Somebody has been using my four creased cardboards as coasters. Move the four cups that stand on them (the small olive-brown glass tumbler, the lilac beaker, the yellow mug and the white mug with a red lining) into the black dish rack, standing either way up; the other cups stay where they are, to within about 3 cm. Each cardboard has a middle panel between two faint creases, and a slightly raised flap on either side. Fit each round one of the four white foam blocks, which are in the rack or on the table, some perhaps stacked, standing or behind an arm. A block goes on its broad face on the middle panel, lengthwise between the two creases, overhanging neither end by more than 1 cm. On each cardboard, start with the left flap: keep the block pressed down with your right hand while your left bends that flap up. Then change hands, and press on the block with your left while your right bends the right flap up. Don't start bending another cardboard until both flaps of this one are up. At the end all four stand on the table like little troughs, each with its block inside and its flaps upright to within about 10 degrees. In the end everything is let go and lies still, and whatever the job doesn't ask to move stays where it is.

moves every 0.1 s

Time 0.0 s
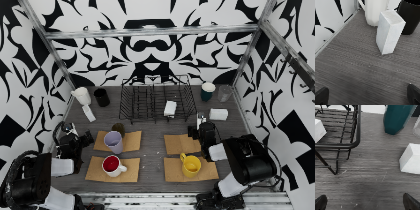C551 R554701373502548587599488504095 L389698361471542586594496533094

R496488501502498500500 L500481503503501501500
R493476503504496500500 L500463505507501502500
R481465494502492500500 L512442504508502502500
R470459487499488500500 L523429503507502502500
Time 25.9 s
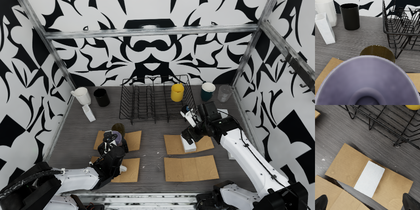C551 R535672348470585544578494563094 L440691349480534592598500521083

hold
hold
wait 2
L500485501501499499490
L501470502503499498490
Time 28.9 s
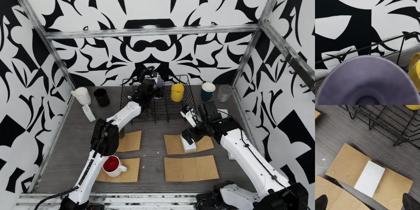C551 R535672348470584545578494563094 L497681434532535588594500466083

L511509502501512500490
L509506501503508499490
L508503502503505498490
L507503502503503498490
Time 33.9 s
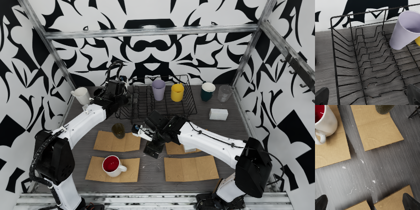C551 R484678333459590517527494596094 L455666395514565574599497485094

R418510476498464494500 L422510440487492504500
R426516471496464492500 L425508441491495503500
R437522467494465490500 L430503444495498502500
R459524471494474490500 L434501447497501502500
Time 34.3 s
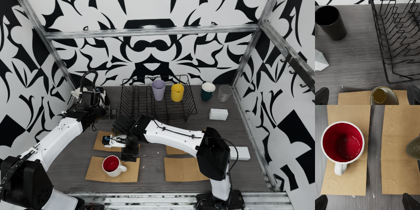C551 R458682327460592503493493600094 L429668376504572569600499495094

R476524474494481491500 L436502447497502502500
R494517481495489493500 L436505446496503502500
R500510488495493495500 L438508444494504502500
R502506491496495496500 L445513445493505502500
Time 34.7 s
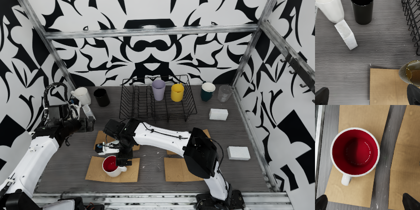C551 R454685324464593498484496599094 L404668359499573568600501500094

R501505492496496497500 L454516447491506501500
R501507492496496497500 L474516460491508500500
R501508492496496497500 L487515471492508499500
R501507494497497497500 L501511483494508498500
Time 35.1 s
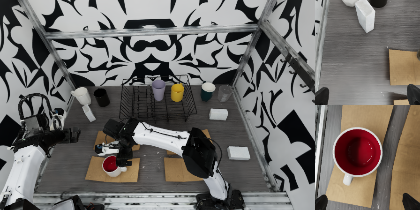C551 R454686323466594496482498598094 L391672348499577563600502499094

R501504495498498498500 L507508488496506498500
R500501497 L506504492498504498500
R500499498 L506503493498503498500
L505502494498502498500
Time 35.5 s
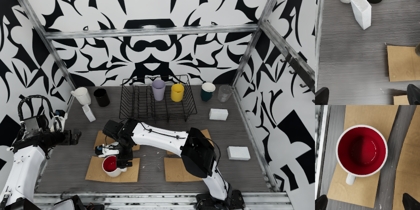C551 R454687322467594494480500598094 L392673347501578562600502496094

L504502494
L503501495
L502501497
L501501498
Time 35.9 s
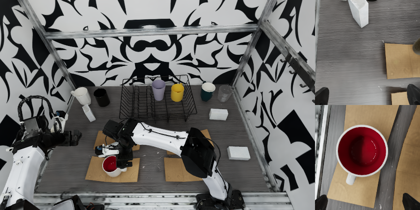C551 R454687322467594493480500598094 L393673346503579561600501495094

hold
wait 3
R493509498
R486518495
R478527494
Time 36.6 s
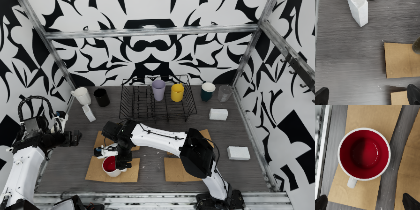C551 R452689320467594493479500598094 L393673345503579561600500495094

R474532496
R472531499500502501500
R470526502501503503500
R473519503502503503500
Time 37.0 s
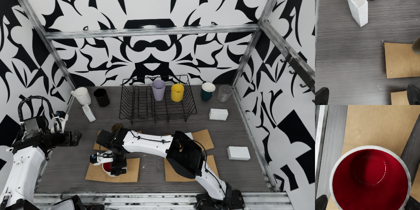C551 R445700317469595491478502597094 L393673345503579561600500495094

R476515503502503503500
R484509504502503502500
R491505504502502502500
R495502505502502501500
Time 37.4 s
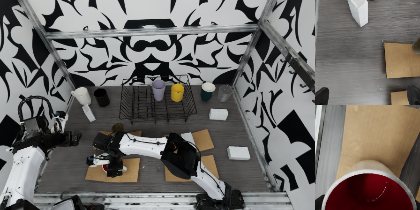C551 R441702317467594491478501597094 L393673345503579561600500495094

R497502506502502501500
R497502505
R498502505
R498502505501502500492
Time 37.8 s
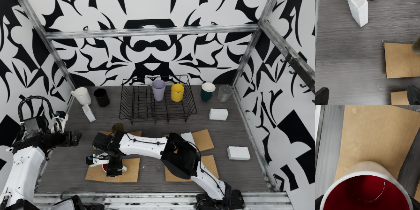C551 R440702317466594492478500598093 L393673345503579561600500495094

R499503504501502500492
R500503502500501500484
R500501502500501500484
R501501501500500500484
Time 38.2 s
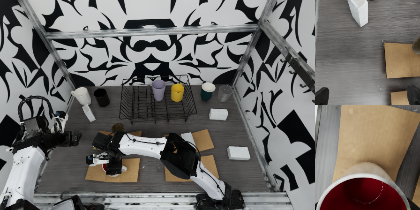C551 R440702318466594493479499598083 L393673345503579561600500495094

R501501501500500500492
R501501501500500500492
R501501500500500500492
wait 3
R502486502
R503471503
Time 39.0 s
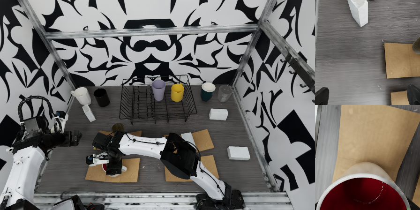C551 R440702318467594493479500598083 L393673345503579561600500495094

R505452510500511501490
R506435516500521504490
R506436519501524506490
R508438519501523507490
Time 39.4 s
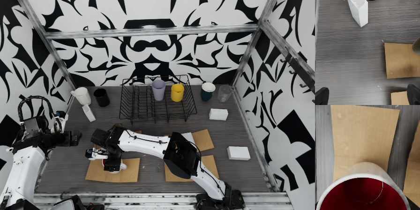C551 R442696321469595498495501600083 L393673346503579561600500495094

R505444513502515507490
R501450508502509508490
R499456504502504508490
R499460502502502508490
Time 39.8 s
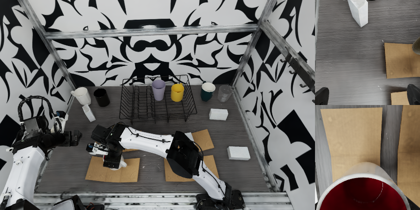C551 R443692323469595501504501600083 L393673346503579561600500495094

R498460503503502508490
R498460503503501508490
R498463503503501508490
R497471503502500506490
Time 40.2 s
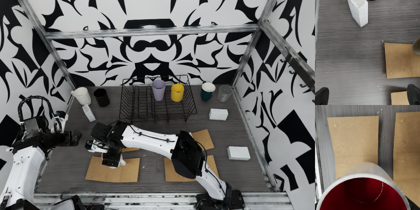C551 R443685323464593503505499600083 L393673346503579561600500495094

R499474507502504506490
R501478511501507506490
R517483523500516503490
R530484535499523501490
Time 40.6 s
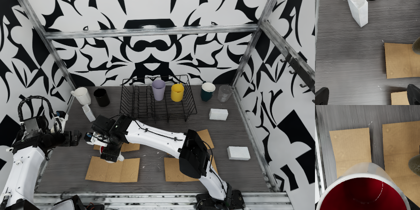C551 R444675328458590507514499599083 L393673346503579561600500495094

R547486548498532500490
R558489555497538498490
R563493557496542496490
R561493556496542496490
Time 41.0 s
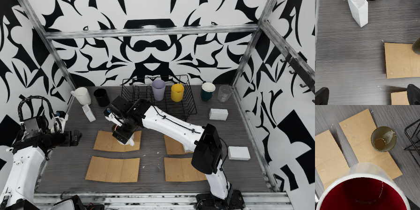C551 R461667346462590521551501586083 L393673346503579561600500495094

R561496554496542497490
R561494555496543497490
R562492557497543498490
R563490559498544499490
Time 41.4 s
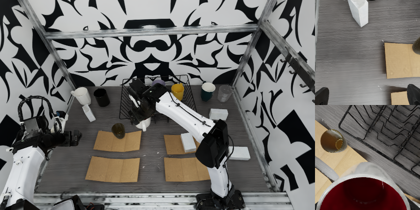C551 R481660365474591533583503556083 L393673346503579561600500495094

R563502559498543498490
R563515557495541496490
R562531557493540495490
R562540558492540495490
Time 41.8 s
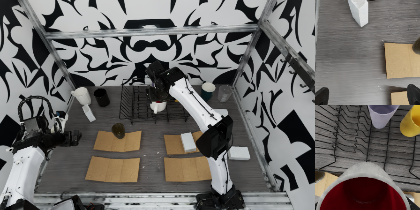C551 R502656384487590542599507516083 L393673346503579561600500495094

R561551553493542496490
R560557549494544496490
R552574538493537496490
R544587531493531496490
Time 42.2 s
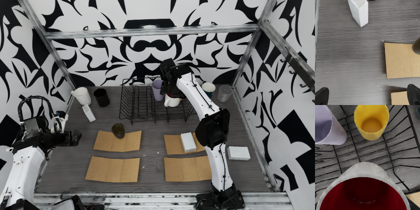C551 R519665397503592539597506478083 L393673346503579561600500495094

R531590520493522496490
R520587515495517496490
R508571513498510496490
R503557512500505496490
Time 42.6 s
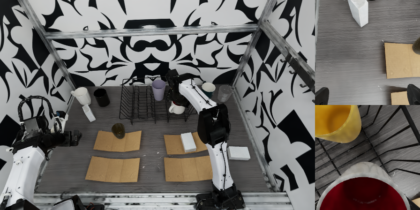C551 R528686399511595530591503459083 L393673346503579561600500495094

R501541510501503496490
R501533508500501496490
R502529505499501495490
R503528502498501495490
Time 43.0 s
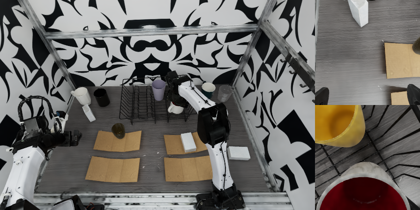C551 R527689402509594534590506457083 L393673346503579561600500495094

R504529500497501494490
R504529499496500494490
R504526498496500494490
R503519499497500496490
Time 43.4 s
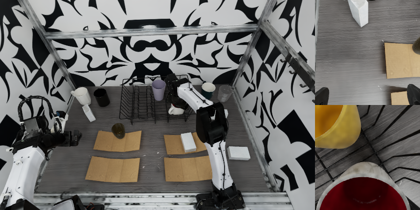C551 R528695402513594531590502456083 L393673346503579561600500495094

R502509499
hold
R499497500
R499497500
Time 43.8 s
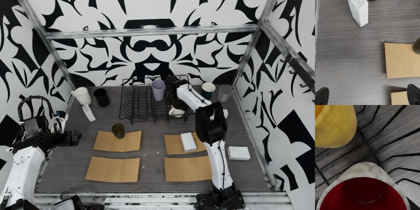C551 R528697402515594530590500456083 L393673346503579561600500495094

R499497501
R499497501
R500497500
R500498499
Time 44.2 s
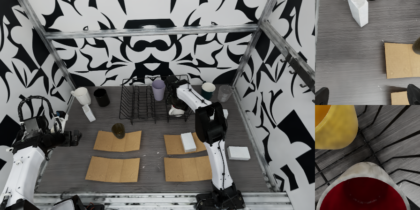C551 R528697402515594531590500456083 L393673346503579561600500495094

R500498498
R500497498
R500497498
R500497498499500500514 L503495503503502501500
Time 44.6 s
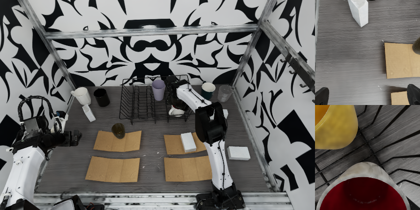C551 R528697402515594531590500456084 L393673346503579561600500495094

R500498498499500500511 L507490507506503501500
R499498498499500500509 L524493512508509500500
R499497498 L540498516509514499500
R495482492501500501500 L560506520509520498500
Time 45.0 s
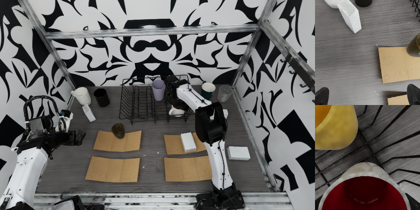C551 R528696402515594531590500456093 L400674348508576564599502486094

R491467486502500501500 L570510523510522496500
R490461480 L575513524510523495500
R492462478 L575516525509523495500
R504467476 L566516524508521495500
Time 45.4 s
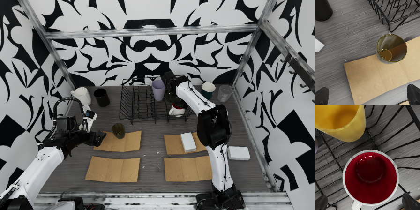C551 R525684398513592536591503458093 L424681354526573564592501461094

R516473473499503500500 L558513523507519495500
R536480461497513501500 L541508519507513496500
R551486450494523503500 L528505515506509497500
R565498445492533504489 L517500510505506497500
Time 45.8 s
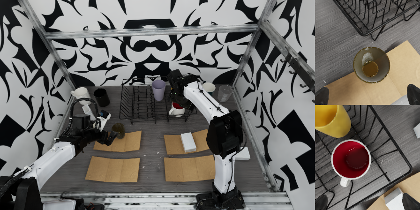C551 R534673386514593535586506449091 L435685359536569562586501449094

R572509445491539505489 L511498506503504497500
R571520444490541506493 L508498503502503498500
R568525444490541506500 L507499501501503498500
R565528444491540507500 L507500500500503499500
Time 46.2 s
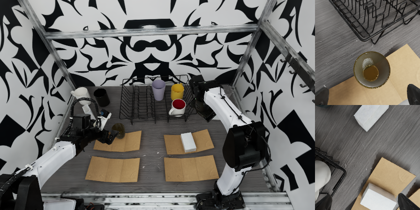C551 R558675370523595522558505419083 L435685360537568564586501449094

R562529444492538508500 L507500500
R559531445493533508500 L506501500
R557533448495529508500 L504500500
R554536450497526507500 L502498501
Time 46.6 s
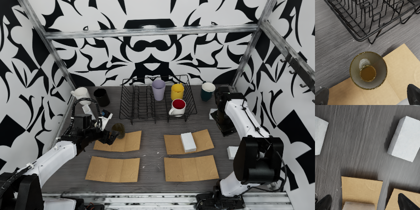C551 R578681354524597509529502404083 L437686360539568562585500447094

R553539452498524507500 L501497501
R546537458498520507500 L501498501
R541535464499517507500 L500498501
R526529476499511506500 L500498501
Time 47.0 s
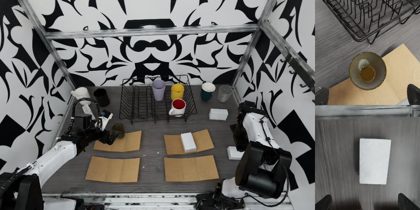C551 R597691337521598500498500400083 L437685360539568562585500447094

R515524485500507505500 L500498502
R504517494500503504500 L500498501
R498513497500501504500 L500498501
R497511497499500504500 L500498502
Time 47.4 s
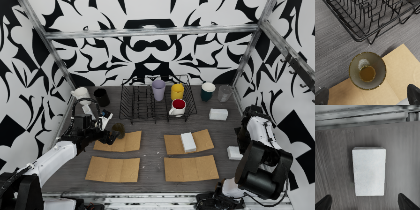C551 R601694336521598501494502400083 L437685360539568562585500447095

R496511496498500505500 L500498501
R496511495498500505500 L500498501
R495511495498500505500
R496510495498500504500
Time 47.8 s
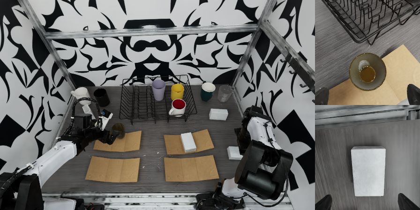C551 R600695335519598501494502400083 L437685360539568562584500446095

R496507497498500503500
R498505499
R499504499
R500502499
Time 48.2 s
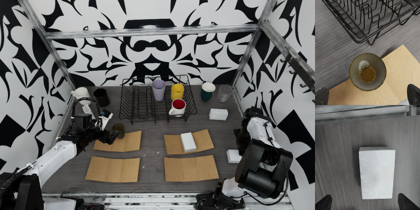C551 R600696335517599499494500400083 L437685360539568562584500446095

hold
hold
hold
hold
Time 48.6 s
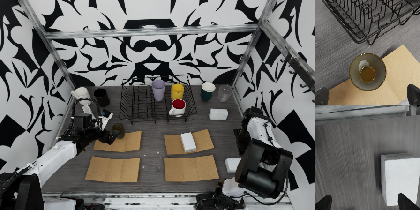C551 R600696335517599499494500400083 L437685360539568562584500446095

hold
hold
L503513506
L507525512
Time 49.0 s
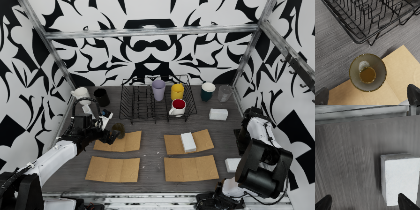C551 R600696335517599499494500400083 L438686361539568562584501446095

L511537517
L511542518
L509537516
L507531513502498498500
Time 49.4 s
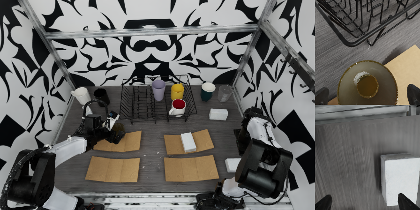C551 R600696335517599499494500400083 L441697366539569561583501445095

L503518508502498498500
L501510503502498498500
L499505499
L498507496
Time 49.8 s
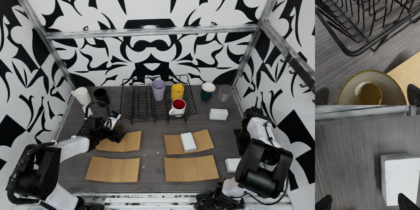C551 R600696335517599499494500400083 L443699370540566564584502445095

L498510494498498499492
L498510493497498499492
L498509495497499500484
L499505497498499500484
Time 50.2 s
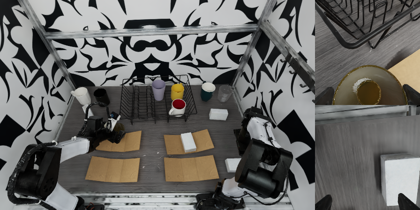C551 R600696335517599499494500400083 L442701368540567563584501446078

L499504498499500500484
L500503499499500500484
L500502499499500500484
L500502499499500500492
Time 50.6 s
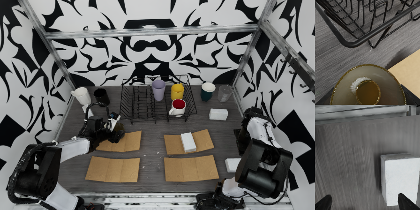C551 R600696335517599499494500400083 L442701368540567563584501446069

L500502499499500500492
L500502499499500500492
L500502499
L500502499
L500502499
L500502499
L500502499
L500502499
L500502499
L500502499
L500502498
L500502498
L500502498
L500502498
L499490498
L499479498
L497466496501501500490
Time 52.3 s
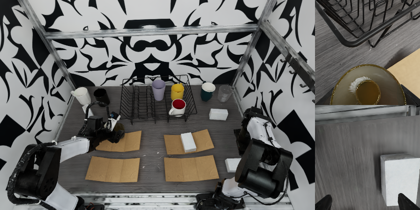C551 R600696335517599499494500400083 L442701367539569561584500446069

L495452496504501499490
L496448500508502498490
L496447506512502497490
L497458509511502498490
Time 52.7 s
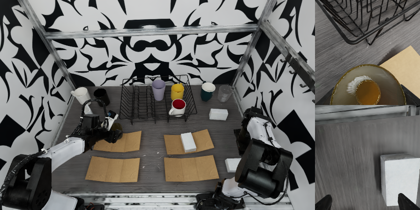C551 R600696335517599499494500400083 L441694364539570560585498447069

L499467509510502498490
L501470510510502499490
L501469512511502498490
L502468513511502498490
